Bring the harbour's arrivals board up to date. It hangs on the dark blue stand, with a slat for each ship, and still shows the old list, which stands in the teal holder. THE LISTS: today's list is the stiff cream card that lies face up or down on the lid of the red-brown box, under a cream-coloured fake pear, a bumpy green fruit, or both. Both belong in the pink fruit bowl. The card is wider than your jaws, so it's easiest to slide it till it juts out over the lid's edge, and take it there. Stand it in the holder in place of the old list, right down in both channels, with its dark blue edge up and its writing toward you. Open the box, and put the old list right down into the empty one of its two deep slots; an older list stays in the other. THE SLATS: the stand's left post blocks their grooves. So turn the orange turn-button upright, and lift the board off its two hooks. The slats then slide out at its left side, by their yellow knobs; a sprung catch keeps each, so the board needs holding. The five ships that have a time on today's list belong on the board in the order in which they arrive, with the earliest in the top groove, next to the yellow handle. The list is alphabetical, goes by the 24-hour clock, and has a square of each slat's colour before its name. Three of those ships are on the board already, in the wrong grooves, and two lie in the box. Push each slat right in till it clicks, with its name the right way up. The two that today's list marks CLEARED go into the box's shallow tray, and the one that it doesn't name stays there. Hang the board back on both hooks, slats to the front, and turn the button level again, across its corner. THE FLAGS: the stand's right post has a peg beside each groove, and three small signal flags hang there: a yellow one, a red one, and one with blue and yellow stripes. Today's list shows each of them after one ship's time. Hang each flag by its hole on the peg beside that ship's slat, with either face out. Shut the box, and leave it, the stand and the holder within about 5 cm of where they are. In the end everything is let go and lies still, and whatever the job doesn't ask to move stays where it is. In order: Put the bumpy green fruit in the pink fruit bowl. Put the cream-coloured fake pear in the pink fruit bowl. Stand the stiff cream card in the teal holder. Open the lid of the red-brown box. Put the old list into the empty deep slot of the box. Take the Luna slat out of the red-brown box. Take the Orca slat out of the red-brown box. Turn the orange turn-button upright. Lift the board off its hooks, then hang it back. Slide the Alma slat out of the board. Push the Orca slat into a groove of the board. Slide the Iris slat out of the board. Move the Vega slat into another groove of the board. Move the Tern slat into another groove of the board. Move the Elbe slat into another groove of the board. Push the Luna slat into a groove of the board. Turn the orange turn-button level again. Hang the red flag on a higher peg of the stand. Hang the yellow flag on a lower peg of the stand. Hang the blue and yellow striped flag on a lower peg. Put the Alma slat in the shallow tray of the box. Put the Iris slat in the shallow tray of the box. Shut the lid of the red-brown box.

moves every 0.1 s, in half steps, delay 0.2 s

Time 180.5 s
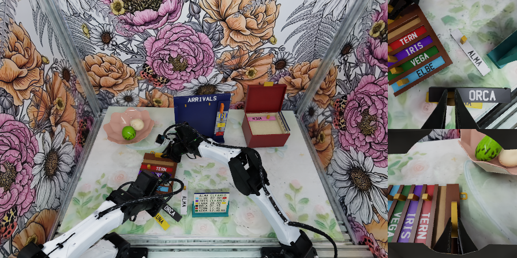C550 R469717393423563510513501599010 L468710335531587539577501437011

R502504499 L390488599500462500490
R502504499 L393486612504462499490
R502504499 L395476626512460498490
R502504499 L392474636514458498490
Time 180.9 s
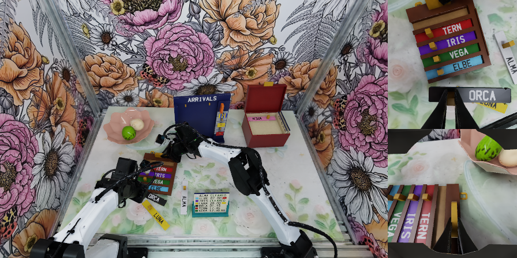C550 R469717393423563510513501599010 L448710345518590539591499459011

R502504499 L387474638516456500490
R502504499 L382476639514452501490
R502504499 L383478634513452502490
R502504499 L383480625511450501490
